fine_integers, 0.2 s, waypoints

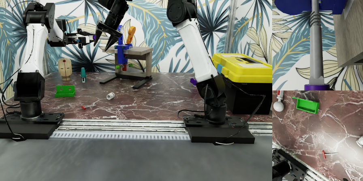R 250 110 236, 1 49 -87, 31 -83 -46, 46. L 549 202 240, 36 -93 0, -1 -1 -100, 26. Camera -658 -73 354, 95 4 -32, 4 -100 0
24958,10971,23622,-26056,-4097,-1270,4630,54878,20167,24040,-3903,20184,-20278,2567

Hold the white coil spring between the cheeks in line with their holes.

25242,10229,19032,-27778,-1709,-204,4598,54874,20167,24059,-3886,20188,-20283,0
